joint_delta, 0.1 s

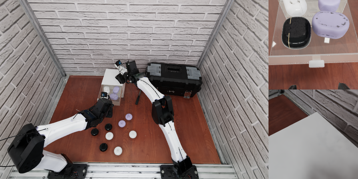R joints 28 144 137 -27 -18 -13, 580 58 181, 56 64 -53, 76 -65 1, 43. L joints -39 83 49 -13 -26 -25, 339 120 133, 74 -5 -67, -7 -100 0, 46. Camera -116 -48 884, 63 -1 -78, 1 -100 1

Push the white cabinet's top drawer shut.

R491512518527510526499 L499500500502498498499
